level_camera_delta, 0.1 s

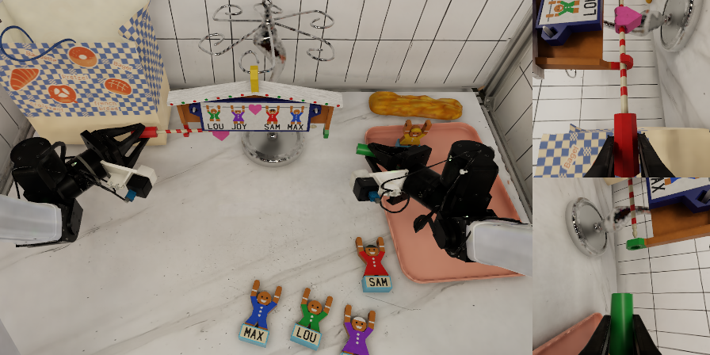R 204 574 439, -56 27 79, 7 -93 37, 21. L -234 568 477, 67 4 75, 0 100 -5, 20. Camera 714, 1 83 56, 100 -1 0

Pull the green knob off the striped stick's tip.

R514521488470497507479 L498495494500506501480
